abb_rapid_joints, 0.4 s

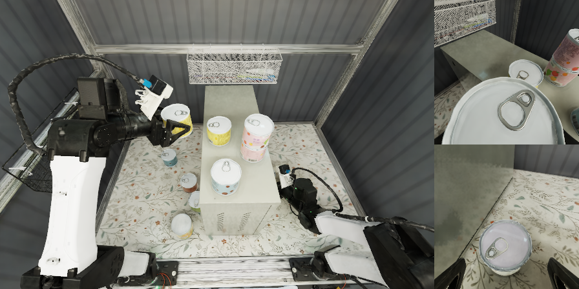R joints 16 77 14 39 -3 -2, 329 -196 80, 86 31 -41, 34 -94 0, 90. L joints -4 85 119 -69 45 21, 311 160 454, 53 -74 -41, -79 -60 7, 74. Camera -51 60 794, 63 -1 -77, -2 -100 -1
T_ROB_R: MoveAbsJ [15.9,76.9,14.2,38.8,-2.8,-1.8], vmax, fine, tool0;
T_ROB_R: g_MoveTo 90.1;
T_ROB_L: MoveAbsJ [-4.2,84.5,119.4,-69.2,44.6,20.8], vmax, fine, tool0;
T_ROB_L: g_MoveTo 73.5;

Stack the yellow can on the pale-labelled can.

T_ROB_R: g_MoveTo 91.3;
T_ROB_L: MoveAbsJ [-5.2,86.4,124.8,-67.0,41.1,19.1], vmax, fine, tool0;
T_ROB_L: g_MoveTo 32.7;
